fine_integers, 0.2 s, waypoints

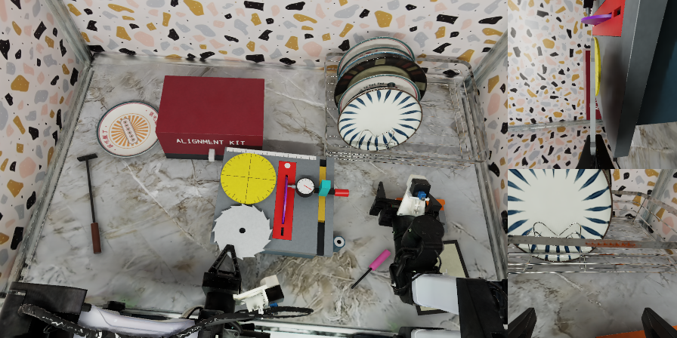R 351 -310 88, 96 -9 -26, -8 -100 5, 93. L 156 75 153, 99 -6 -13, -14 -2 -99, 3. Camera -7 22 887, 43 2 -90, 8 -100 1
35058,-30966,8779,24280,-469,18475,9320,15584,7473,15324,-13002,13386,-12026,301

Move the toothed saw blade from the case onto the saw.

35065,-30966,8799,24275,-477,18486,9320,15690,7797,14430,-12788,13493,-11800,0
